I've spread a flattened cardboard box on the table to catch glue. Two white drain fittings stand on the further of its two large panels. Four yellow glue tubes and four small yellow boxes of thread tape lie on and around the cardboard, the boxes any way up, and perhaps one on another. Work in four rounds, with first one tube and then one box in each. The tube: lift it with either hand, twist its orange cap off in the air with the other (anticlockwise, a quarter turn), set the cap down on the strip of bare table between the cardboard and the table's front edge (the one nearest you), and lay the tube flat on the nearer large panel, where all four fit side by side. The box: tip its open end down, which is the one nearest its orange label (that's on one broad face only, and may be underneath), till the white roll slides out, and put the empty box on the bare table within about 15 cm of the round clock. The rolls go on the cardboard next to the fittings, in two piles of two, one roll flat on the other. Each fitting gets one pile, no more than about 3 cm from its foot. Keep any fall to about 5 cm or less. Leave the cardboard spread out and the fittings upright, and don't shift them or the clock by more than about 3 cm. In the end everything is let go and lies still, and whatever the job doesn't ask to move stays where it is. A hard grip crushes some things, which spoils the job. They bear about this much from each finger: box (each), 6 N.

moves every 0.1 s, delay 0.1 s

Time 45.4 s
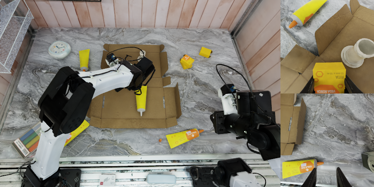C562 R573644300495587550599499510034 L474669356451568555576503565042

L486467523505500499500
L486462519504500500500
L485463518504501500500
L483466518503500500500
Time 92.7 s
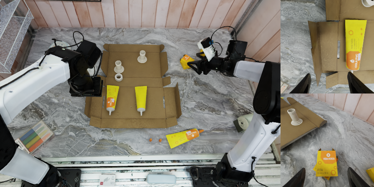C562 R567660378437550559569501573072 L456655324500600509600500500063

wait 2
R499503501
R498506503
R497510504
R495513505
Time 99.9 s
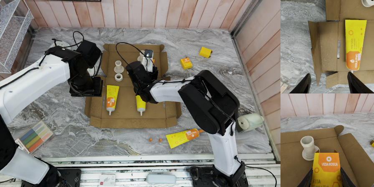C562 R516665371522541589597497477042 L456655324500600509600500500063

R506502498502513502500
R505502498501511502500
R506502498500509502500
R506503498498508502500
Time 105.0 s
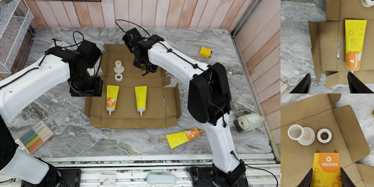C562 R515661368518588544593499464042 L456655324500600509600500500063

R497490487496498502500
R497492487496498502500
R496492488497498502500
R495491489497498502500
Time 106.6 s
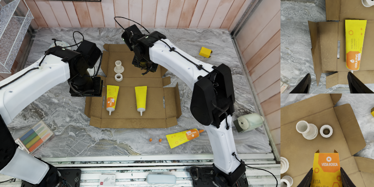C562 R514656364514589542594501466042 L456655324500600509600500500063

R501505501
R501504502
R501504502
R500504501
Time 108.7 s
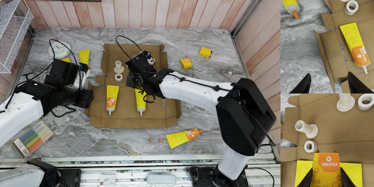C562 R495658345466576556591541500042 L450654323514589543596499472061

R454457486513484529500 L508476518499499494495
R456456486512485528500 L509472519494497492500
R460457487511487526500 L510473516488494489500
R465457488510488524500 L509478511482492487500
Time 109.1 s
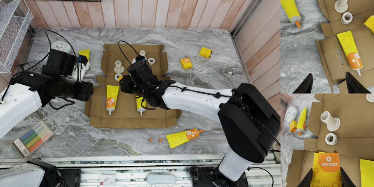C562 R486655340445564554581557514042 L452646328518590541596493474057

R469459490509490522500 L510482506479491486500
R472461491508491520500 L510484504477490485500
R475464492507493518500 L512486501477490483500
R478467493505493517500 L512488501476490482500
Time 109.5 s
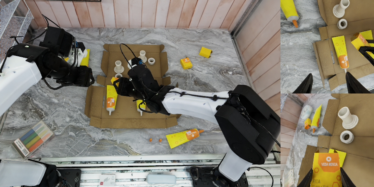C562 R481653338436556553573564522042 L454641332525593527597479485057

R480469493505494515500 L512490500477490482500
R482470493504495514500 L513491501477490481500
R483471493504495513500 L514492501477490480500
R483472492504495513500 L514492502478490479500
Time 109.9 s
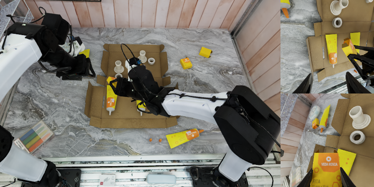C562 R478650336430550551567569526042 L456637334537592511593463501057

R484473493503495513500 L514493502479490479500
R485474493503495512500 L515494502479490478500
R487475495503496511500 L516495503480490477500
R488478497504497509500 L516497505480489476500
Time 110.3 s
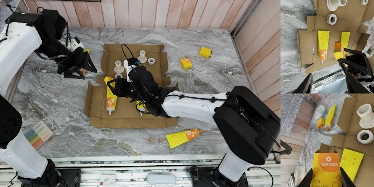C562 R476648335425545549562573528042 L458636336554584498583448521057

R490480497503498508500 L517503504480489476500
R490480497503498508500 L518508503481490477500
R491481498503498507500 L520510503485492480500
R491482498503498507500 L521511502488493483500
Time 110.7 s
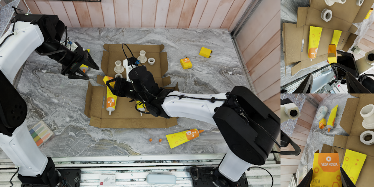C562 R475647335424543549561574529042 L462638337569572491569439539057

R493484498503498506500 L521511501491495487500
R495487499502499505500 L520511501494497490500
R497491499501499503500 L519510501496498493500
R499494500 L519509500497499494500
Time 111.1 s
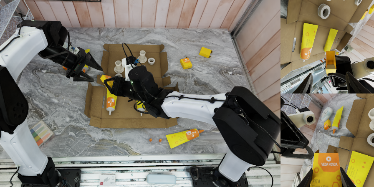C562 R473644334422539549557576531042 L465641337574567491563437545057

R500496500 L518508500497500495500
R500497500 L516505500498500496500
R500497501 L515505500498500496500
R500497501 L515506498498500496500
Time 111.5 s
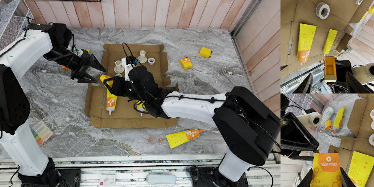C562 R473644334421538548556577531042 L468643338574566491562436546057

R500497501 L514506498498501496500
R500497501 L514504498498501496500
R500498501 L512501497498500496500
L510501495496500496500
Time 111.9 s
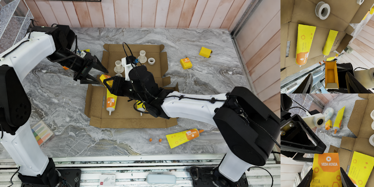C562 R473643334421538548556577531042 L469645338574566491562436545057

L509500494496500496500
L508498496497501496500
L508498496497501496500
L509498496498501496500
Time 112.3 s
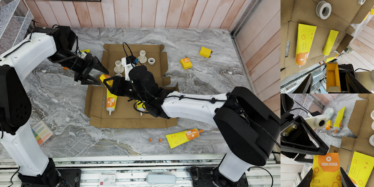C562 R473643334421538548556577531042 L469645337574566490562437547057

L509498496498501496500
L507499496498501497500
L505500497498500497500
L502501498
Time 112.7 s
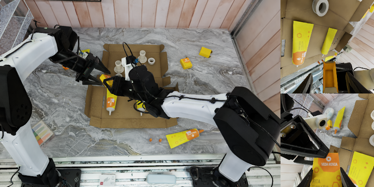C562 R473643334421538548556577531042 L471644337576564489561436546057

hold
hold
hold
hold
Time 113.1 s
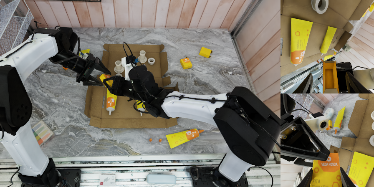C562 R473643334421538548556577531042 L472644336577563488560436548057

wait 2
L499501501500500501467
L499501501500500501467
L499501501500500501482
hold
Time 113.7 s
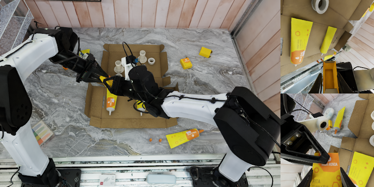C562 R473643334421538548556577531042 L472644336577563488560436548024

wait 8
L499500501501500500495
L500499501501500501495
L500500501
hold
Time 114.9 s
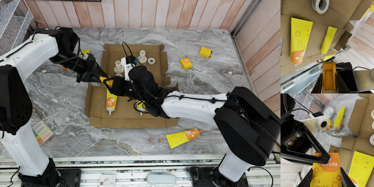C562 R473643334421538548556577531042 L472645336577563488560436548020

hold
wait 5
R500499500501500500524
R500499500501500500524
R500499500501500500513
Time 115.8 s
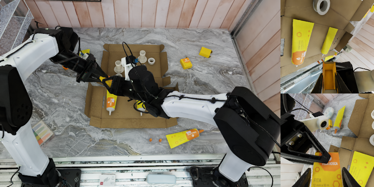C562 R473643334421538548556577531059 L471645336576564488561437547020

L501497499
L502497499
L502497499
R504494498 L502497499
R508488495501501501500 L501497499
R512487493 L499492501
R516492491 L497487502
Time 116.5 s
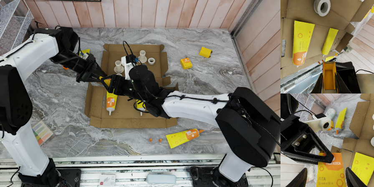C562 R473639334420536549555577533065 L472645336576564488561436547020

R516501490 L489486504502500500500
R515505490497500498500 L481488504504500502500
R514509491497500497500 L471492508507499506500
R513510491497499497500 L464494512511498509500
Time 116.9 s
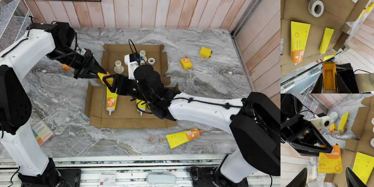C562 R476636332420534550554577534065 L469641338576564491560435546020

R513511490497499496500 L459500513515497513500
R513512490496499496500 L457506511517496516500
R513512490496499496500 L455506514520496519500
R513513490496499496500 L454506516521496521500
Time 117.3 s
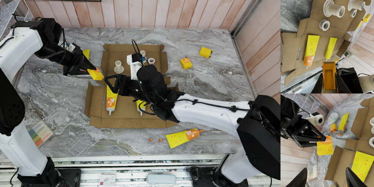C562 R478634331420533550553577535065 L457641343569572504565436541020

R514516490496498495510 L453507521522496522500
R514518489495496493510 L452508523523495522500
R519520486495491490505 L451509524523495523500
R524522482495486488500 L451508525523495523500
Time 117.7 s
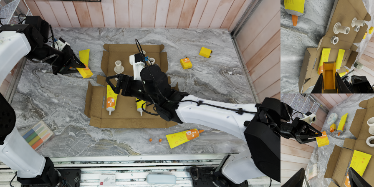C562 R481633330420534549554576536075 L445644348555581521574441533020

R528519479496481486500 L450506527524495524500
R530517476496478484500 L449505528524495524500
R531521471496475482500 L449503529525495525500
R532523468496473481500 L448502530525494525500
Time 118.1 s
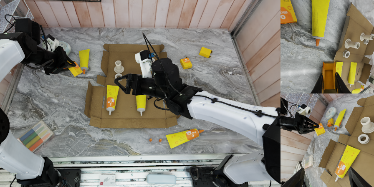C562 R490634328418543538557569544075 L433648354539584538582450527020

R531523466496473481500 L448501531525494526500
R532523465497473481500 L447498532525494526500
R534523464497473481500 L446499533525494527500
R535523463497473482500 L446499532525494527500
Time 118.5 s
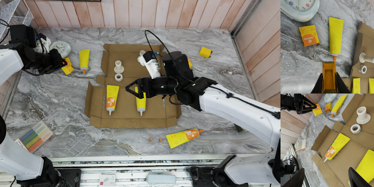C562 R499637324421557522557558558075 L421653360521582553589462523020

R537524462496473482500 L446498532525493528500
R538525461496473482500 L446496533524493528500
R539525461496473482500 L446497533524493528500
R540525461497473482500 L446500532523493528500
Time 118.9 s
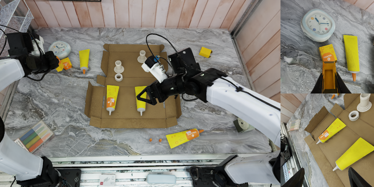C562 R508641319427568510553547571075 L410655366505575567594475522020

R540523460498473482500 L450504527520493525500
R541520460498473483500 L454502524518493524500
R544522458498474482500 L462498521517494520500
R546523457498475482500 L468498518516495518500
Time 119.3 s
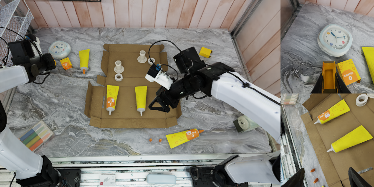C562 R518644313437578498540534585075 L400661372490565576597489522020

R548522456499475482500 L474499513513496514500
R548521456500475483500 L478501509511496512500
R549523455500475483500 L481500507509496510500
R549524455499475483500 L484500505508496508500
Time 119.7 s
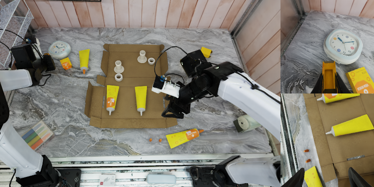C562 R529647308449586496523519595075 L396664375484558580597495523020

R548523456500476484500 L485501504507496507500
R548521457500476485500 L486502502506496506500
R545520458500477486500 L487502501505496506500
R542519460499478487500 L487503501505496506500
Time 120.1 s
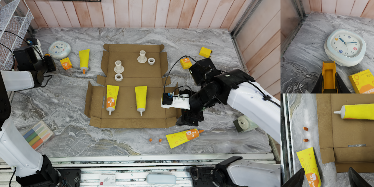C562 R540650302461592498503504600075 L395666376483556581597496523020

R537519461497481488500 L488500501505496506500
R534519462495483490500 L488500500504496505500
R528520466494486491500 L489500499504497505500
R524520469494488492500 L489500499504497505500
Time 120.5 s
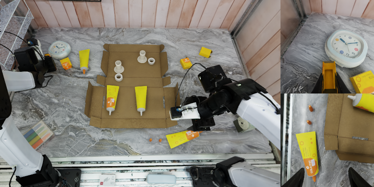C562 R549652299468595503485492599075 L395667377483554582597496523020

R520520470492491493500 L489500499504497505500
R517520471492493494500 L489500499504497505500
R515519472491495495500 L490499499503497504500
R514519472490495495500 L492499499502497503500
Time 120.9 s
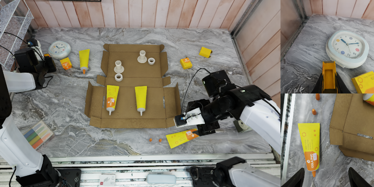C562 R553655297471596505476488596075 L394667377481552583597498523020

R512519473489496495500 L495499499
R511520473489497496500 L498499500
R510521473488498496500
R509521473487499496500
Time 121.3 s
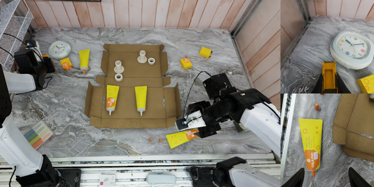C562 R554657296473596505471486595075 L392667377478551583597500526020

R507519474486500496500
R507518473485501496500
R507517473485501496500
R508516472485501496500
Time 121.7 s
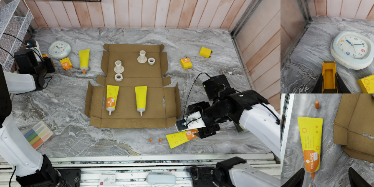C562 R554658296473596506471486595075 L392667377478551583597500526020

R508515472485501496500
R508515472485501496500
R508515471485501496500
R508512474486501497500
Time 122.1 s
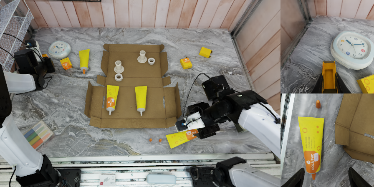C562 R555661295474596502471490595075 L392667377478551583597500526020

R506506479489501498500
R503502486493501499500
R501501490495501499500
R500500494
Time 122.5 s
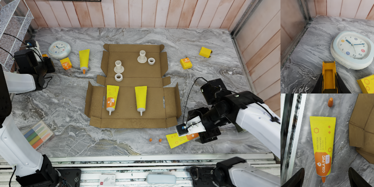C562 R556662291476597495471497596075 L392667377478551583597500526020

R500500497
hold
hold
hold
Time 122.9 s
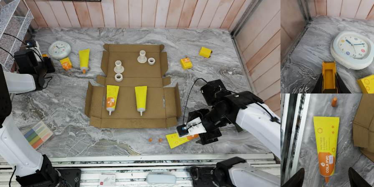C562 R556662289476597493471500596075 L392667377478551583597500526020

hold
R498504500 L500499501500500500524
R498508500 L500499501500500500524
R498513500 L500499501500500500514
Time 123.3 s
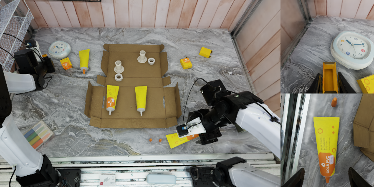C562 R556663289476597492472501596075 L392667377478551583597500526036

R496516503
R495516505503499502500
R494514507503499502500
R494511508504499502500
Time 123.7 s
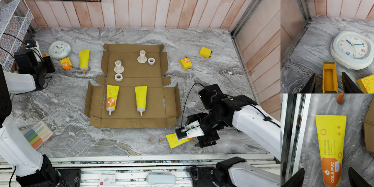C562 R556668287477597490473503596075 L392667377478551583597500526044

R494509508504499502500
R495508507504499502500
R495508506503499501500
R495508506503499501500
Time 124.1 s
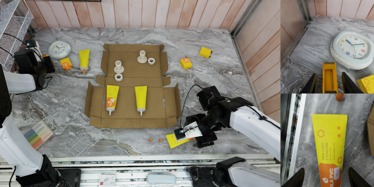C562 R556671287476597491473503596075 L392667377478551583597500526044

R496508505503499501500
R496507505503499501500
R496506505503499501500
R496503506503499501486
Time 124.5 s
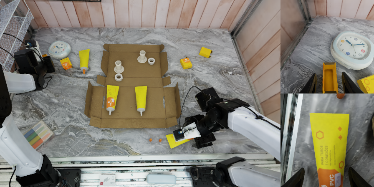C562 R556674287476597491473502596075 L392667377478550583597500526044

R496502506504499501486
R497501505504499501493
R497500504503498501500
R497499504503499501500
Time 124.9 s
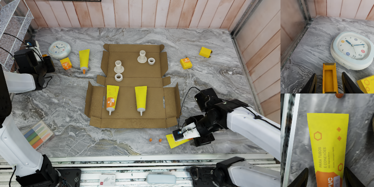C562 R555674288476597491473502596062 L392667377478551583597500526044

R497499505503499501500
R498499505503499501500
R498499504
R499499502
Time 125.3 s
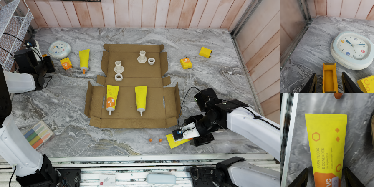C562 R555674288475597493472500596062 L392667377478551583597500526044

hold
hold
hold
hold
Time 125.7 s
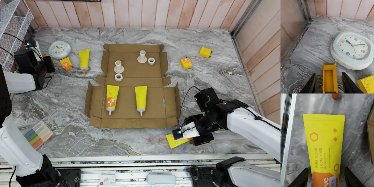C562 R555674289475597494472499596062 L392667377478551583597500526044

hold
R500500499500499500472
R500500499500499500472
R500500500500500500485
R500500500500500500493
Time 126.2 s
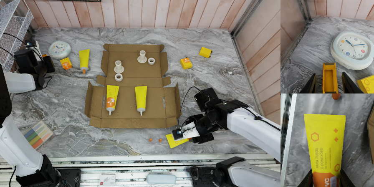C562 R555674289475597494472499596041 L392667377478551583597500526044

R500500500500500500493
R500500500500500500493
L500491501501500500500
L499482502502500500500
R499492503501500500490 L499472504503500501500
R498483507503500501490 L498462505504500501500
R497475507503501501490 L500455503505500501500
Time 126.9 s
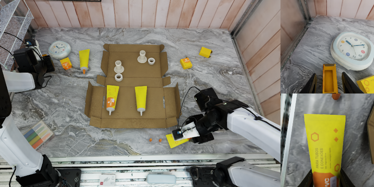C562 R555674289475597494472499596041 L391665377478551583597500526044

R496469508502502500490 L502453500504501501500
R493468507500506499490 L511467490501502501516
R490469506497511498490 L518482482498503501516
R485473509494519496490 L526489477498505501508
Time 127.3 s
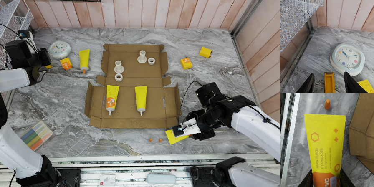C562 R552665292474596498473495596041 L392652377478547585597500525059

R482477512493525495490 L534496473498506502500
R480482516492529493490 L538497472499507503500
R480485518493532493490 L538495472500508504500
R479485521494533493490 L536492473501507504500
